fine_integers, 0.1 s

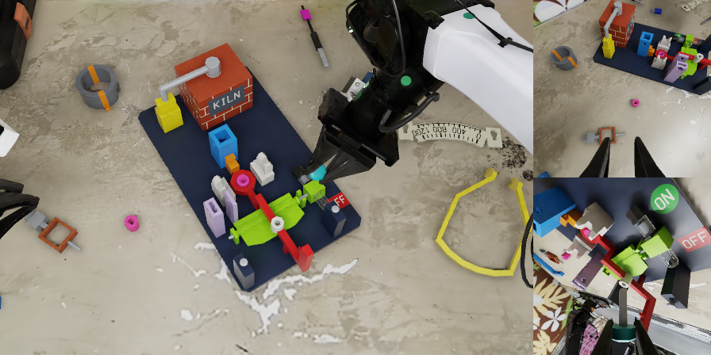R 324 -70 123, -27 52 -81, -35 -84 -42, 21. L 262 267 185, 55 -48 -68, -65 -76 1, 22. Camera 11 17 709, 46 -3 -89, -3 -100 2
32375,-6975,12318,-25624,3792,4845,2088,26202,26664,18481,24831,-9118,10788,2230

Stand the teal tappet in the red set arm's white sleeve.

31392,-5421,12843,-25100,7070,5721,0,26209,26682,18479,24837,-9121,10791,2292
